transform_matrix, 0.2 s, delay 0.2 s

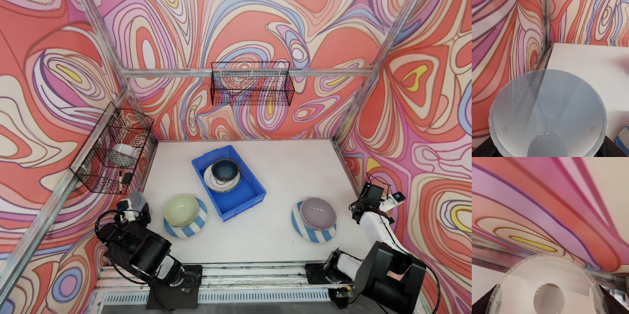R 204 -528 128, 20 -79 -57, -97 -24 -1, 79. L 245 496 112, 96 16 -25, 17 -99 0, 77. Camera -128 66 890, 64 0 -77, -1 -100 -1
right matrix: 0.130 -0.970 0.203 0.204 -0.558 -0.241 -0.794 -0.528 0.820 -0.010 -0.573 0.128; gripper: 0.079
left matrix: 0.244 0.168 0.955 0.245 0.043 -0.986 0.162 0.496 0.969 0.001 -0.248 0.112; gripper: 0.077

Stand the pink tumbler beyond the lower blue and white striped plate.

right matrix: 0.163 -0.929 0.331 0.243 -0.528 -0.366 -0.766 -0.495 0.834 -0.050 -0.550 0.155; gripper: 0.050
left matrix: 0.150 -0.001 0.989 0.272 -0.152 -0.988 0.022 0.450 0.977 -0.154 -0.148 0.141; gripper: 0.050
